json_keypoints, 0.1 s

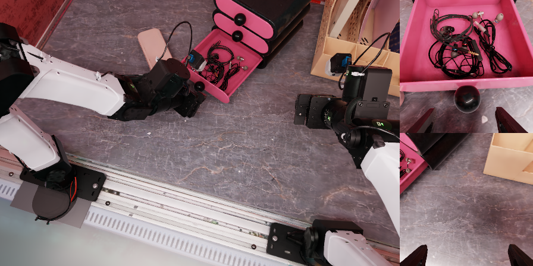R 295 -237 124, 64 15 -76, 23 -97 0, 85. L 303 63 42, 68 -32 -66, -43 -90 -2, 63. Camera -89 -65 704, 39 11 -92, 27 -96 0
{"right": {"points": [219.0, -255.6, 214.9, 282.9, -186.0, 124.0, 307.6, -288.5, 124.1]}, "left": {"points": [221.1, 100.4, 120.8, 284.8, 25.0, 40.9, 320.9, 100.2, 42.3]}}

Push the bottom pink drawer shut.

{"right": {"points": [219.0, -255.6, 214.8, 282.9, -186.6, 123.8, 307.3, -288.1, 123.8]}, "left": {"points": [248.0, 85.5, 115.8, 316.9, 6.2, 44.3, 353.1, 81.7, 44.5]}}
